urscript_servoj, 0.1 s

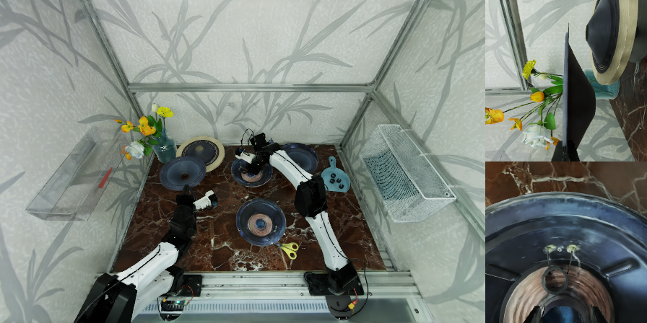R joints 29 146 138 -56 -12 -33, 507 9 78, 29 38 -88, 88 -46 9, 39. L joints -22 56 13 39 -36 88, 316 272 195, 98 20 -6, -6 0 -100, 2. Camera -116 47 890, 64 0 -77, 0 -100 0
servoj([0.5026, 2.5541, 2.4134, -0.9702, -0.2030, -0.5712]) # right
rq_move(151) # right
servoj([-0.3792, 0.9760, 0.2280, 0.6807, -0.6221, 1.5435]) # left
rq_move(250) # left

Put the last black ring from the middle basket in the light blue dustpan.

servoj([0.5166, 2.5742, 2.4370, -0.9652, -0.2134, -0.5676]) # right
rq_move(148) # right
rq_move(255) # left
